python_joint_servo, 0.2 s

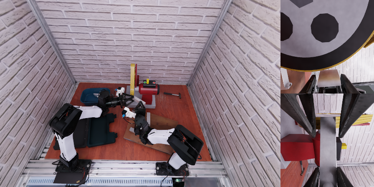R joints 52 88 32 58 54 -91, 338 -95 221, 100 -3 1, -1 0 100, 27. L joints -27 110 59 52 49 -85, 381 -35 220, 25 -97 2, -9 -1 100, 41. Camera -132 -80 887, 65 -1 -76, 2 -100 3
right.servo_j([0.908, 1.535, 0.565, 1.008, 0.937, -1.591])
right.gripper.move(0.027)
left.servo_j([-0.474, 1.913, 1.023, 0.902, 0.848, -1.479])
left.gripper.move(0.041)

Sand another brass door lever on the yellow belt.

right.servo_j([0.982, 1.498, 0.526, 0.997, 1.036, -1.571])
right.gripper.move(0.000)
left.servo_j([-0.501, 1.849, 0.933, 0.911, 0.822, -1.518])
left.gripper.move(0.081)
